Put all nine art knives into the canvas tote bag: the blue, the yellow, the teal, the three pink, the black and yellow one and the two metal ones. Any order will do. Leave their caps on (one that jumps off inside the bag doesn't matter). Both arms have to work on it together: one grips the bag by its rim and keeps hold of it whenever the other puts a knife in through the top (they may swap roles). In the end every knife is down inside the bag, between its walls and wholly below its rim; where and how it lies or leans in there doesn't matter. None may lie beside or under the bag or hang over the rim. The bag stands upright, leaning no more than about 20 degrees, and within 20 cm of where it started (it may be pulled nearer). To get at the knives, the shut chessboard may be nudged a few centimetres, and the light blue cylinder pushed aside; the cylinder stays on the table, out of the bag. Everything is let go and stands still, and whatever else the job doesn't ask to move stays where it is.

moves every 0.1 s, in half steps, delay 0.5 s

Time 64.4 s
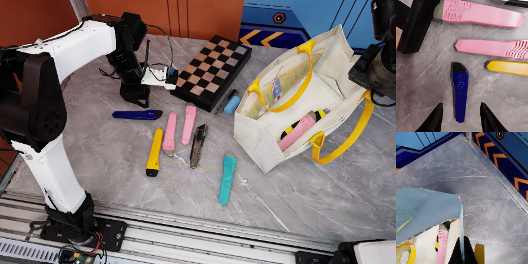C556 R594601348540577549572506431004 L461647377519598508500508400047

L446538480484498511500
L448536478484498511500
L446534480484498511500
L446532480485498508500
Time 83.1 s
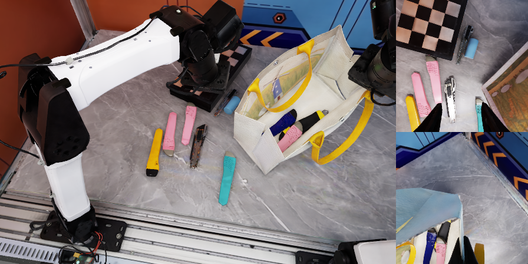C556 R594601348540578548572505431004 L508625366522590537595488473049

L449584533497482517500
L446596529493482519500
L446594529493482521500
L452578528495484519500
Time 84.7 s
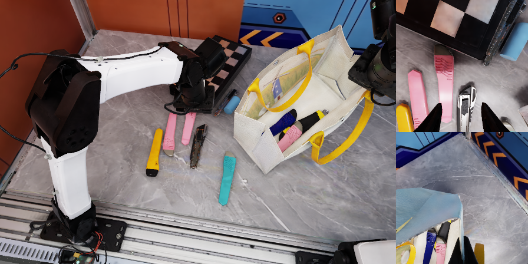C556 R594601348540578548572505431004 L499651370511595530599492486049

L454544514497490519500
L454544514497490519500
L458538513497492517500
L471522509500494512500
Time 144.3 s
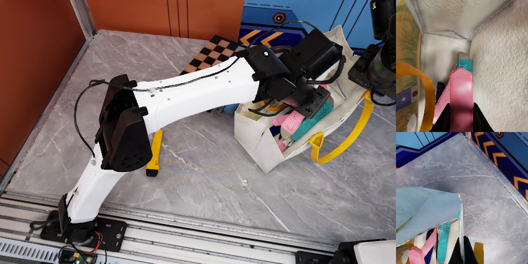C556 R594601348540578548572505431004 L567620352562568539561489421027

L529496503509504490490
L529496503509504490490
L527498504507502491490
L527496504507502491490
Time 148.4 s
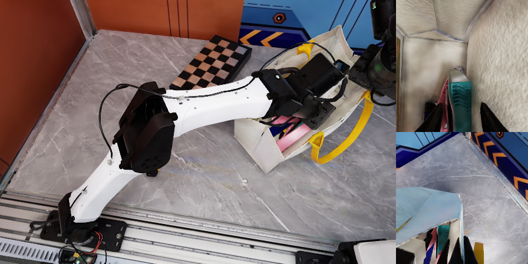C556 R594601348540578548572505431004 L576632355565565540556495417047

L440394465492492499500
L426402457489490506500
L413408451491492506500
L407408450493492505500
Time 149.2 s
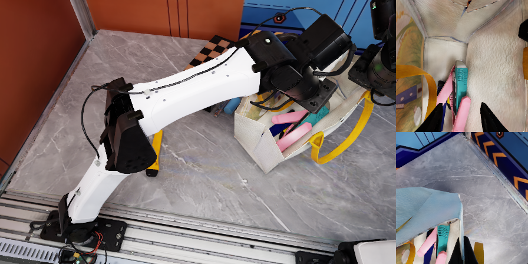C556 R594601348540578548572505431004 L565612350561569539561490421047

L411482462494492511500
L407474466495492507500
L408478470495492509500
L404482473495490509500
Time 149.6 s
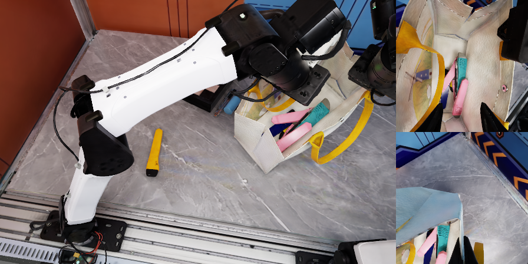C556 R594601348540578548572505431004 L553598343560570538563488423047

L403490477493488509500
L405502479494488511500
L404512485492488511500
L405522489492486511500
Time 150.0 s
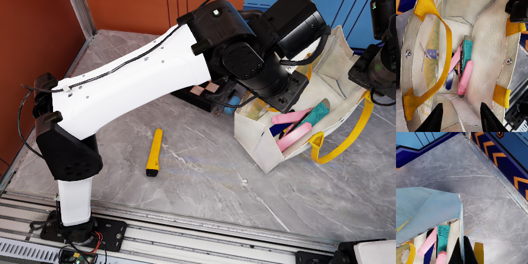C556 R594601348540578548572505431004 L540597337554575537566490425047

L408528493492486511500
L411538500491482510500
L416544506493480509500
L418550509493480509500
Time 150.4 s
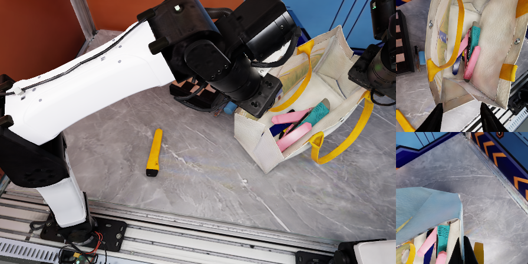C556 R594601348540578548572505431004 L529596333550578537569490428047

L427550514495480505500
L434552517494478503500
L436554519494478503500
L460532515498482500500
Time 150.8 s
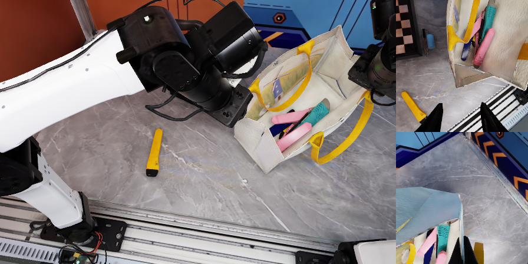C556 R594601348540578548572505431004 L514602331542583536573492433047

L462534516498482500500
L460542517498480500500
L443558521494476503500
L456540517496482503500
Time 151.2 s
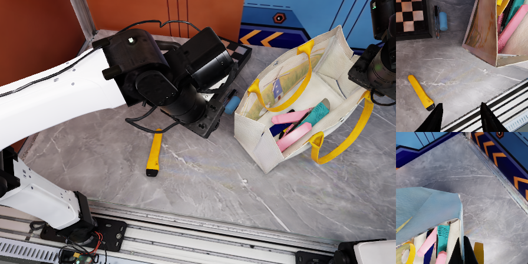C556 R594601348540578548572505431004 L502613332533587535580494440047

L460538519498482500500
L460542519498480500500
L446560519494476503500
L458542515496480503500
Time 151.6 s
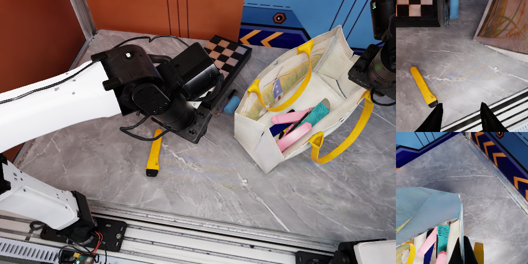C556 R594601348540578548572505431004 L496621333528589535585495447047

L462540514496480501500
L460544517496478501500
L446560519494474503500
L458544513494480503500
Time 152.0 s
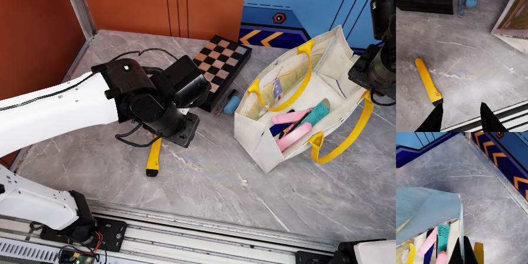C556 R594601348540578548572505431004 L489630336521591535589496455047

L461542512496480501500
L466540516496480501500
L460550515494478503500
L463544510494480503500
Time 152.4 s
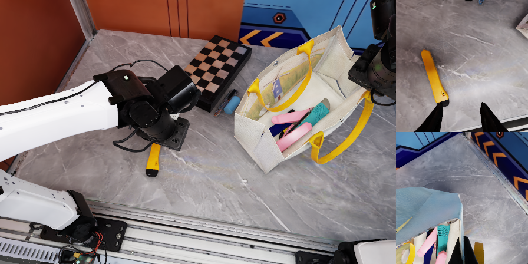C556 R594601348540578548572505431004 L482639338515593534594498465047

L475534508494486501500
L477530506494486503500
L479528506494488503500
L478528502492488503500
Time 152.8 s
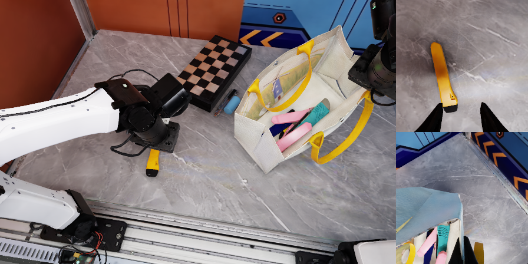C556 R594601348540578548572505431004 L476647340510594532597499474047

L478528500492490503500
L480524499492490503500
L481524497492492503500
L481524497492492503500
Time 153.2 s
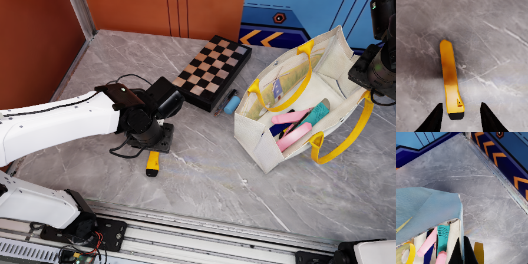C556 R594601348540578548572505431004 L473652342507594532598499481047

L481522495492492503500
L485518494494494503500
L489512494494494503500
L490510491494496503500
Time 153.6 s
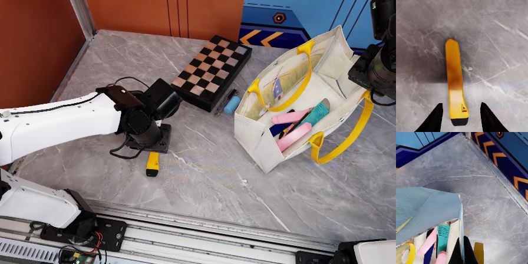C556 R594601348540578548572505431004 L471654343505595531599499485047

L489510492494496503500
L489510492494496503500
L489510492494496503500
L493506493
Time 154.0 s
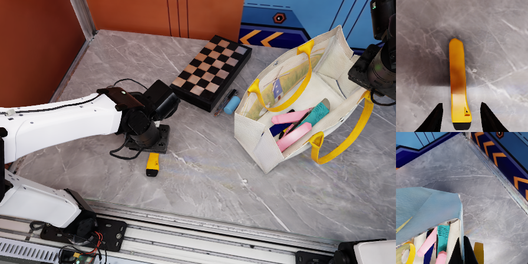C556 R594601348540578548572505431004 L469656343504595531599500487047

L495504495
L495502495
L497500496
hold
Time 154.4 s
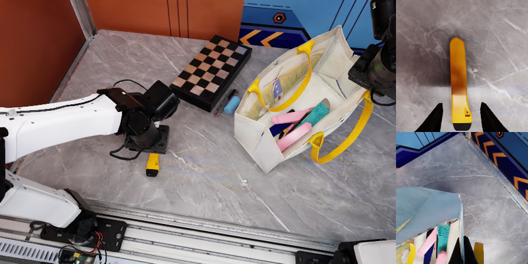C556 R594601348540578548572505431004 L469657343504595530599500488047

hold
hold
hold
hold
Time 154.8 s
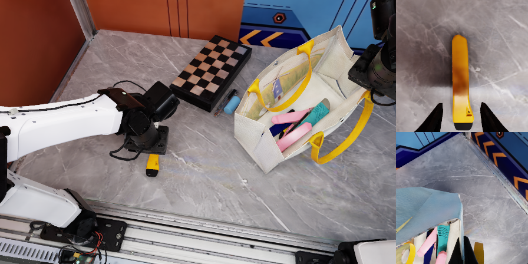C556 R594601348540578548572505431004 L468658343503596529599500489047

L501514508
L502528512
L503536516
L504526513
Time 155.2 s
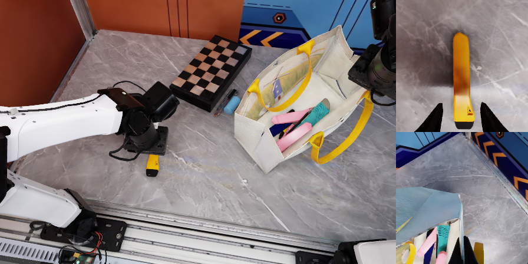C556 R594601348540578548572505431004 L468658342502596528599501490047

L507518515
L509514517505502495500
L507518515
L506520513
L506518511
L506518511
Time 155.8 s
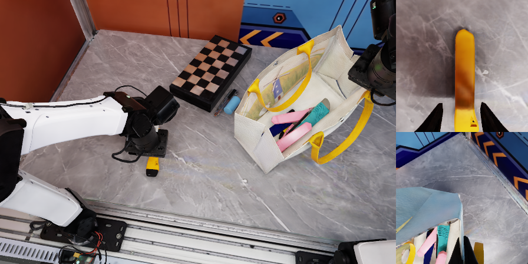C556 R594601348540578548572505431004 L467663343501596527600502491047

L506516511
L506510509
L506504509
L505500507
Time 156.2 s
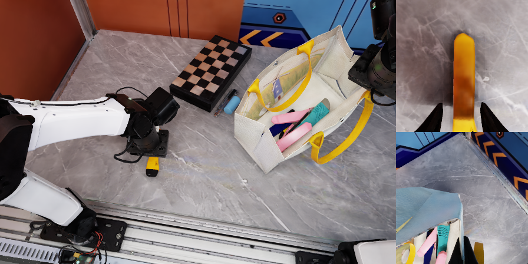C556 R594601348540578548572505431004 L468665344501596527600501492047

L503500506
L503502506
L503502506
L503502504
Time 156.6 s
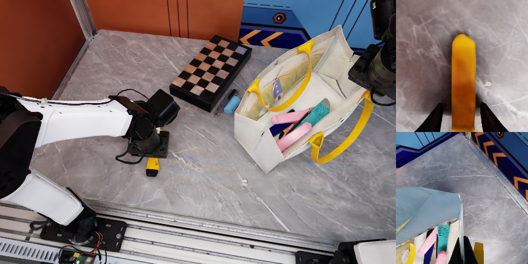C556 R594601348540578548572505431004 L468668345502596527600501492047

hold
hold
hold
L500500500500500500460
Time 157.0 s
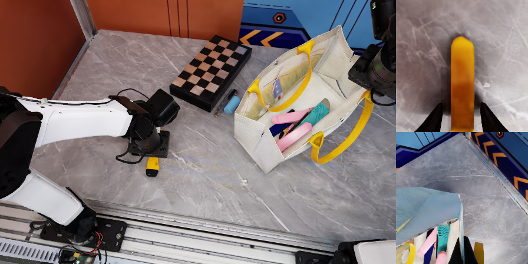C556 R594601348540578548572505431004 L468667345502596528600500491047

L500500500500498500460
L500500500500498500472
L500500500500498500476
L500500500500500500476
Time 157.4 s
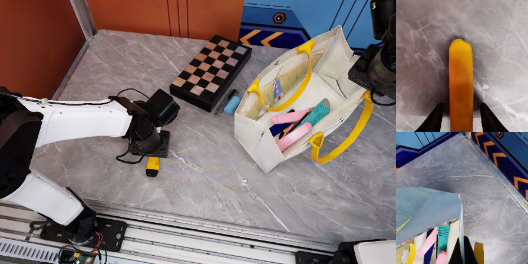C556 R594601348540578548572505431004 L468668346503596529600500490047

L500500500500500500476
L502474500
L504448499
L516404499504506497490
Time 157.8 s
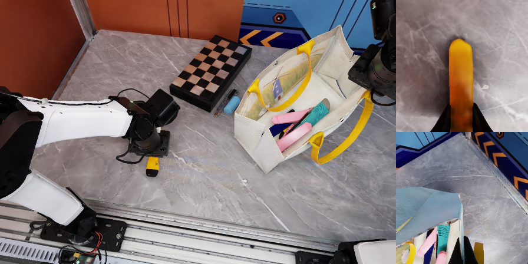C556 R594601348540578548572505431004 L468668346503596529600500490025

L531366503509510492490
L549346502515518490490
L558350493515524490490
L560364484513528490490
L562370482513530490490
L566368485514530488490
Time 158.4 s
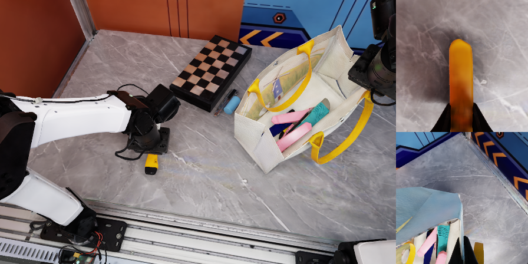C556 R594601348540578548572505431004 L469661346502596528599501490025

L573366486516530487490
L577368487516530485490
L579376489514530488490
L581384489514530488490
